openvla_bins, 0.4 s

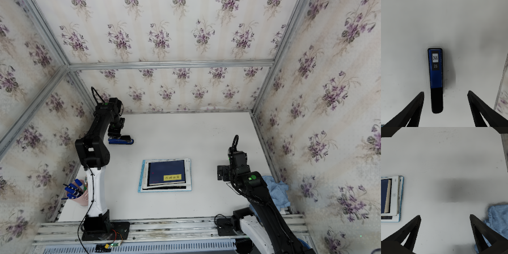R 190 213 815, -3 10 99, 100 -2 3, 89. L -440 31 1018, -19 51 84, 1 -85 52, 75. Camera 894, 1 -63 -77

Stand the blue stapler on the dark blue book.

129 128 128 128 128 128 251 128 128 128 128 129 129 212
